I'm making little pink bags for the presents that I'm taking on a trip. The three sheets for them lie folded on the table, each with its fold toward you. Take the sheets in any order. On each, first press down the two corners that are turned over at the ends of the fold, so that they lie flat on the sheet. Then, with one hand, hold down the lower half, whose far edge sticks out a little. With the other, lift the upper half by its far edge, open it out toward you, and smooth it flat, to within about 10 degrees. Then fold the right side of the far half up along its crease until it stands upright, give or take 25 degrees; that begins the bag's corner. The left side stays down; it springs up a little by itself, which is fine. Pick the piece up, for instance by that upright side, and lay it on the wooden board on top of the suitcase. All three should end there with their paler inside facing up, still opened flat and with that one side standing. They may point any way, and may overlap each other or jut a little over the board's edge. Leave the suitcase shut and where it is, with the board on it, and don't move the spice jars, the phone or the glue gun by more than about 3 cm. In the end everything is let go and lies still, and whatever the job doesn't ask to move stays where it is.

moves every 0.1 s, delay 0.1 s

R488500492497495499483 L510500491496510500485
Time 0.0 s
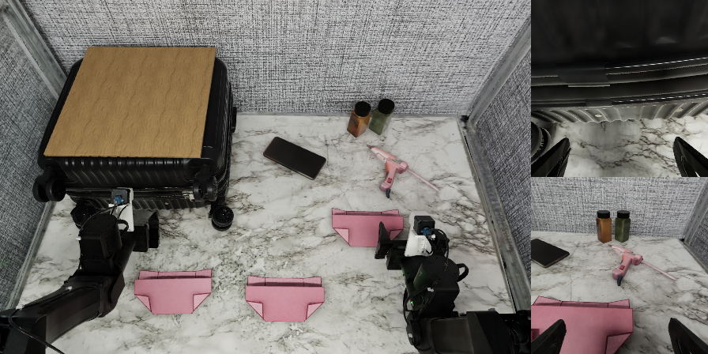C557 R574696344501525597600496500093 L420700352494550586599511500093

R476500483494490498483 L520500481492520500485
R459497470493486497475 L536498469490528500477
R448498462491484496483 L548498460489532499484
R443504457488484495474 L558503455486535499477
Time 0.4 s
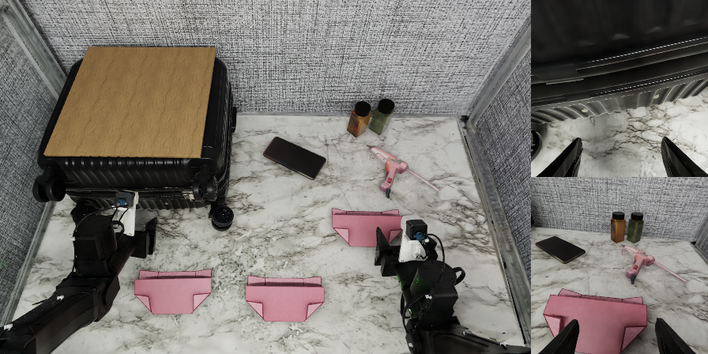C557 R565692339491526596599495511065 L425698347507554584598511484068

R448510456485486494483 L564509453483536499485
R453515455482489493475 L566510454482536500477
R456516456482491492483 L566505459483535499485
R456511458484492492474 L566497465486535499477
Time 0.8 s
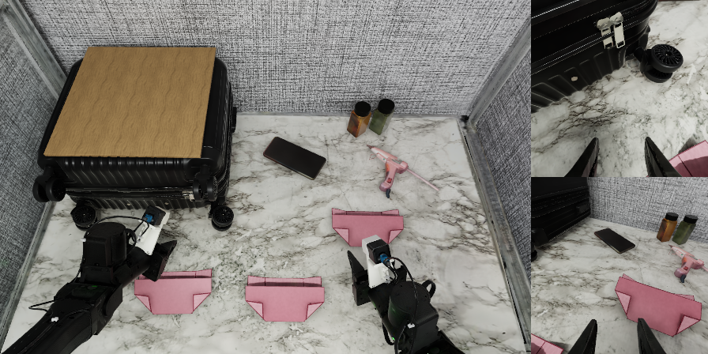C557 R543690324469534589594493535032 L444700334534565568587506451038

R457506460486493492482 L565495468487534498485
R458506462488494493481 L565498470486533499480
R458505463489494494490 L564502471485533499487
R458509465491494495500 L564503473485533499487
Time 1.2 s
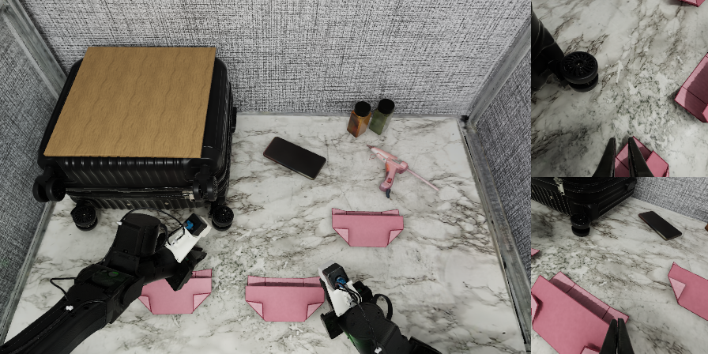C557 R524692309457548577585492553000 L465699326554572543564498424009

R456513466491494496500 L564503475486533498495
R461515471492493498500 L565504477486533498500
R463512477493493500500 L565505478486533497500
R476503489496497503500 L558507480486533497500
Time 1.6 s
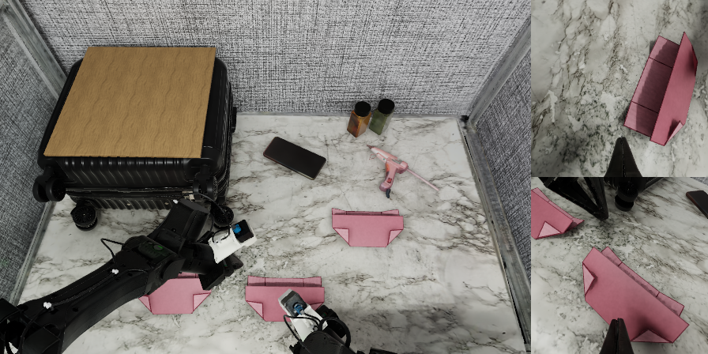C557 R510701295453562563575489566000 L489702320563577509532485407000

R483494496498499505500 L549507481485533497500
R488487500500500507500 L529504483489524497500
R489485501500500507500 L512499484492515498500
R489485501501500507500 L501496483494508498500
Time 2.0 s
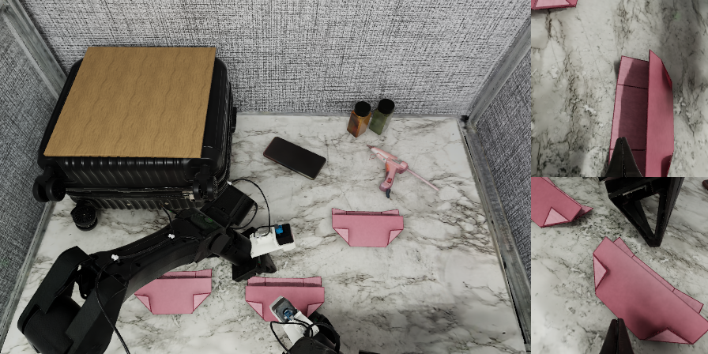C557 R508703294453564561574490567000 L501705319563576487509476403000

R489486502501500506500 L501494488495505498500
R491487502501500506500 L502493492496503497500
R494491501500500504500 L502493494497502497500
R498496500 L502494496498502498500
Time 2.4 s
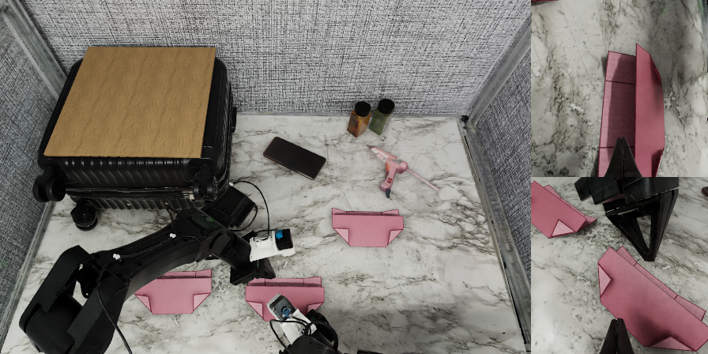C557 R506700294451561562574493567000 L501705316563576482505473404000

L502495498
L502497499
hold
hold
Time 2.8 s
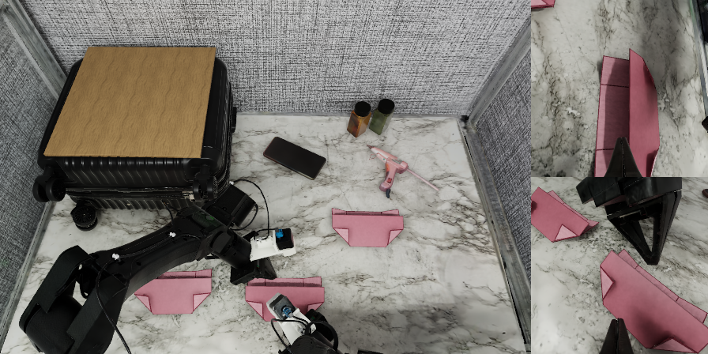C557 R505699294450561561574494567000 L501703315564574481503472404000

hold
R498501502 L501513505
R496503503 L504526509500498500500
R492505506 L504535508
R488508508 L503539505
R487508510 L500532501
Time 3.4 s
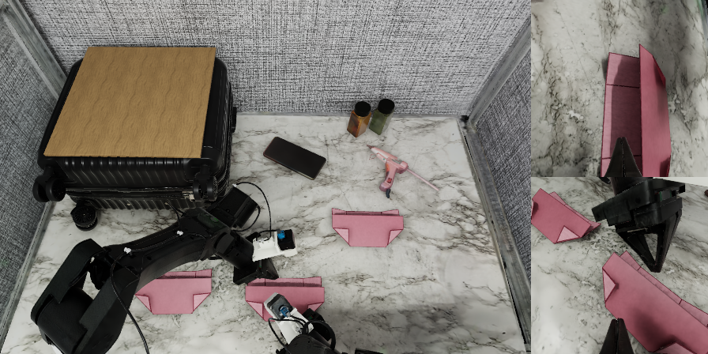C557 R503700294449561561574495567000 L502709317564574480503472404000

R486507512 L500525501
R486506512 L498521501
R485507512 L494522500
R485507512 L494519499
